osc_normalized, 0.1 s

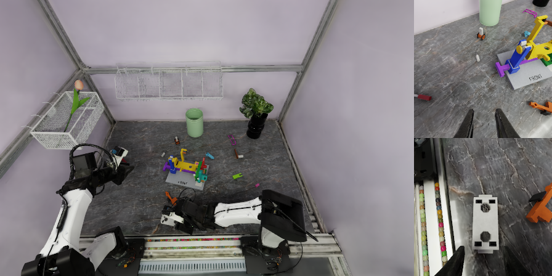R 94 66 49, 14 61 -78, 97 -22 0, 48. L 287 284 186, 67 -43 -61, -54 -84 -1, 23. Camera -117 -55 878, 63 -1 -77, -2 -100 0

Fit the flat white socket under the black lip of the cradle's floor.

[0.000, 0.000, 0.000, 0.000, 0.000, 0.000, -0.06, 0.000, 0.000, 0.000, 0.000, 0.000, 0.000, 0.47]
